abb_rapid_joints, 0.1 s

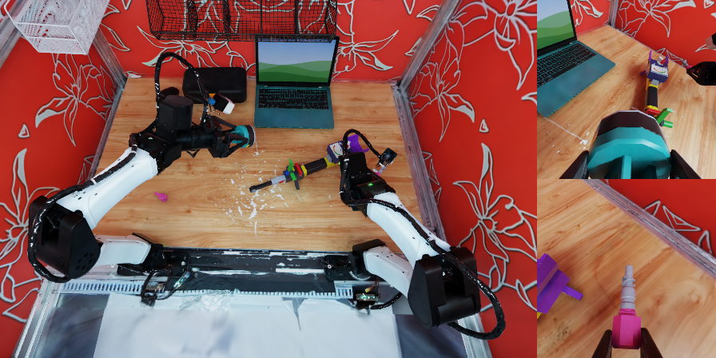R joints 16 59 29 -27 43 47, 252 -349 102, 56 -55 -62, -69 -72 1, 21. L joints -24 75 55 -11 35 4, 307 56 232, 40 -81 -42, -82 -52 23, 62. Camera -154 -33 869, 46 0 -89, 2 -100 1
T_ROB_R: MoveAbsJ [16.4,59.2,29.2,-27.2,43.3,46.6], vmax, fine, tool0;
T_ROB_R: g_MoveTo 20.7;
T_ROB_L: MoveAbsJ [-23.9,75.0,55.2,-11.1,35.1,4.3], vmax, fine, tool0;
T_ROB_L: g_MoveTo 61.7;

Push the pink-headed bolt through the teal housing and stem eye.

T_ROB_R: MoveAbsJ [25.3,59.1,35.6,-36.0,46.5,50.8], vmax, fine, tool0;
T_ROB_R: g_MoveTo 16.3;
T_ROB_L: MoveAbsJ [-26.1,74.1,58.2,-21.9,29.5,6.4], vmax, fine, tool0;
T_ROB_L: g_MoveTo 50.4;
